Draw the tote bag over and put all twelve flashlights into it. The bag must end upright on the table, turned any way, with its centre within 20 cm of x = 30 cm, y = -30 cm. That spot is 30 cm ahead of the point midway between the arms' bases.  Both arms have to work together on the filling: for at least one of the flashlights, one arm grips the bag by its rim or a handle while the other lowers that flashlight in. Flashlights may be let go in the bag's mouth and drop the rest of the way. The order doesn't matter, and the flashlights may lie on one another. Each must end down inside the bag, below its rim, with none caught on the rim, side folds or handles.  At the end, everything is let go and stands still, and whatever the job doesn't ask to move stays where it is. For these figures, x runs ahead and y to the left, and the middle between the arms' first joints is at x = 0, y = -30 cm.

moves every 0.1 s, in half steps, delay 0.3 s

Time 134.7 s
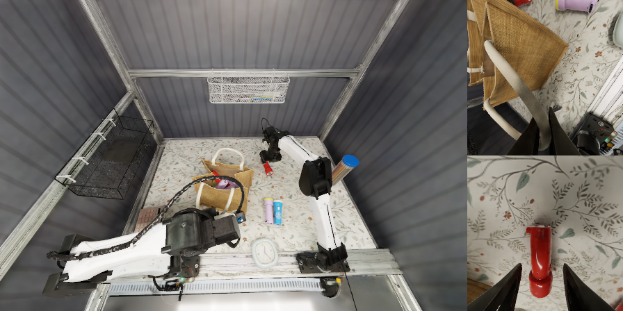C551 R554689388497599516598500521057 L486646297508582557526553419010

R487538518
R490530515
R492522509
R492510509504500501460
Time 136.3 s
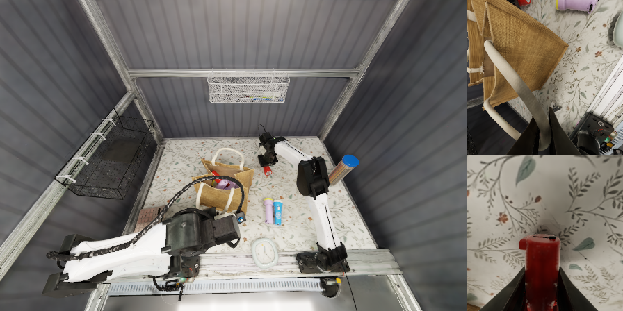C551 R549691387494598520597500525035 L486646297508582557526553419010

R442372450531464519490
R431356449536460522490
R423338456543458525490
R422336458545458526490
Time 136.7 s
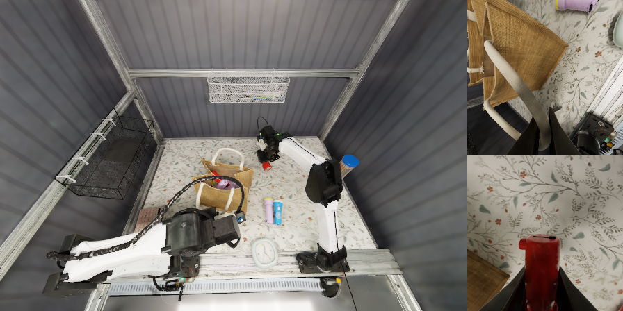C551 R543674382486594530593503536035 L486646297508582557526553419010

R425342453541456526490
R423348449536456522490
R422352444532454520490
R422350441531454519490
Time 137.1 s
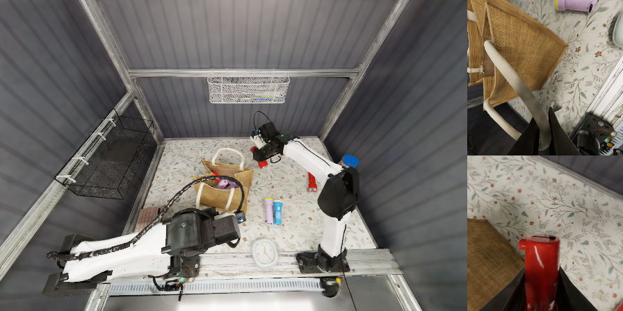C551 R531653375469585542585504553035 L486646297508582557526553419010

R446374455523466516490
R447372446520464516490
R442372436520462516490
R434380427521458519490
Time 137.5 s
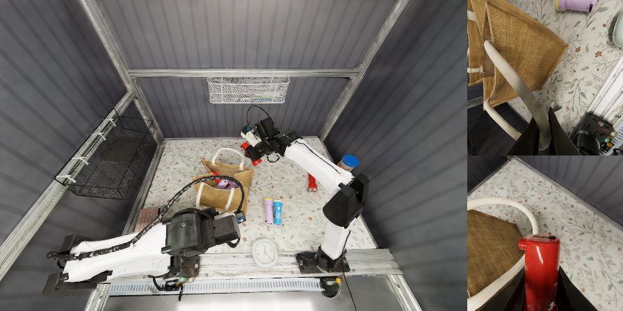C551 R518639369455578544572503569035 L486646297508582556526553419010

R427396423520458521490
R451424437514466515490
R456426445516468519490
R451420444520468524490
